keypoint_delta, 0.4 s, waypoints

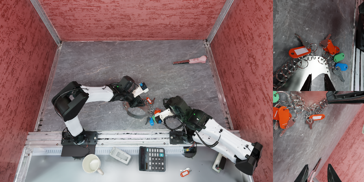R 161 844 361, -33 66 68, -53 -72 44, 29. L 32 907 382, 75 66 -9, 29 -45 -84, 19. Camera 968, 0 89 46, 100 1 0

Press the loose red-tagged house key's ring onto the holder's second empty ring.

R500500500502503498498497502 L464457494502492485497504505
